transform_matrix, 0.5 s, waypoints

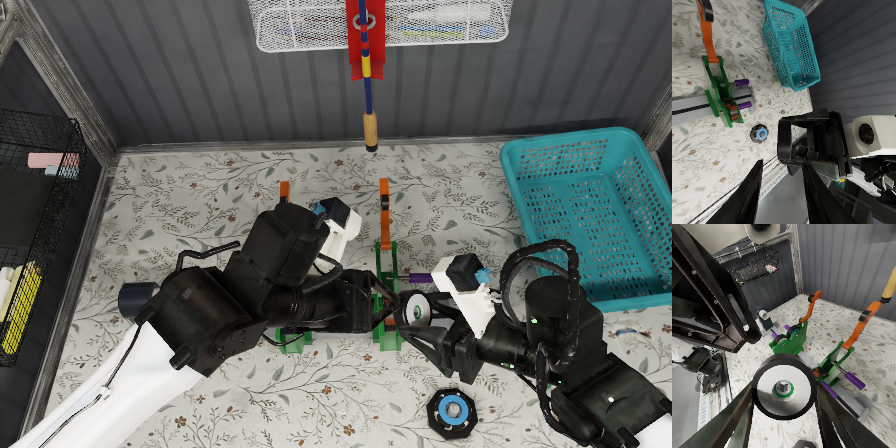R 249 -65 269, 44 83 -35, 82 -53 -23, 57. L 248 -12 316, 26 -70 -67, -27 -72 64, 38. Camera -16 -7 924, 53 7 -85, 2 -100 -7
right matrix: 0.375 0.817 0.438 0.249 0.181 -0.528 0.830 -0.065 0.909 -0.232 -0.346 0.269; gripper: 0.057
left matrix: 0.928 -0.268 0.258 0.248 -0.014 -0.718 -0.696 -0.012 0.372 0.642 -0.671 0.316; gripper: 0.038

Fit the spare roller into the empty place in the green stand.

right matrix: 0.381 0.814 0.438 0.249 0.186 -0.531 0.827 -0.065 0.906 -0.234 -0.354 0.268; gripper: 0.052
left matrix: 0.931 -0.264 0.253 0.255 -0.017 -0.723 -0.691 -0.039 0.365 0.639 -0.677 0.286; gripper: 0.039
